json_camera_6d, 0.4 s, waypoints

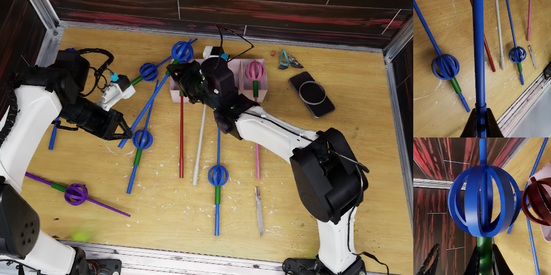R -88 -174 804, -70 -51 50, 27 46 84, 15. L -192 -9 746, 54 35 77, 74 24 -63, 11. Camera 846, 2 -40 -92
{"right": {"position": [-0.088, -0.174, 0.804], "rotation": [0.660, -0.727, 0.189, 0.269, 0.464, 0.844], "gripper": 0.015}, "left": {"position": [-0.192, -0.009, 0.746], "rotation": [0.404, -0.905, 0.132, 0.741, 0.239, -0.628], "gripper": 0.011}}

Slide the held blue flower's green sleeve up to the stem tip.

{"right": {"position": [-0.082, -0.182, 0.802], "rotation": [0.663, -0.726, 0.181, 0.262, 0.451, 0.853], "gripper": 0.014}, "left": {"position": [-0.193, -0.005, 0.738], "rotation": [0.403, -0.907, 0.126, 0.735, 0.239, -0.634], "gripper": 0.010}}
